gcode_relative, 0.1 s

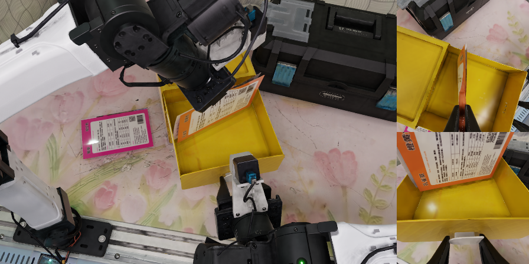R 102 -34 192, 85 32 -43, 36 -93 1, 38. L 214 16 305, 37 -39 -85, -75 -66 -2, 9. Camera -107 0 744, 47 7 -88, 16 -99 1

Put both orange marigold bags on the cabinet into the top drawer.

T1 G91 G1 X0.0 Y0.0 Z0.0 A0.0 B0.0 C0.0 S27.4
T2 G91 G1 X-0.2 Y2.2 Z-4.8 A-0.1 B0.0 C-3.0 S4.8
